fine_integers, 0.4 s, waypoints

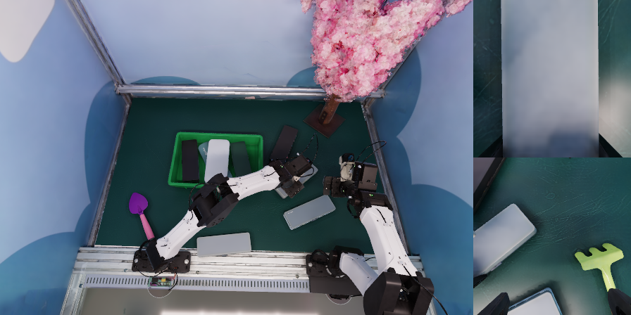R 276 -322 118, 58 0 -82, 1 -100 0, 91. L 308 -168 20, 27 -32 -91, -77 -64 0, 68. Camera -88 38 989, 46 1 -89, 3 -100 0
27556,-32175,11832,-29939,-78,-9482,9080,30800,-16839,1954,26341,-12343,5748,6757

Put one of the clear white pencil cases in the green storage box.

27556,-32175,11832,-29939,-78,-9482,9180,30932,-15669,13365,26535,-11889,5919,2667
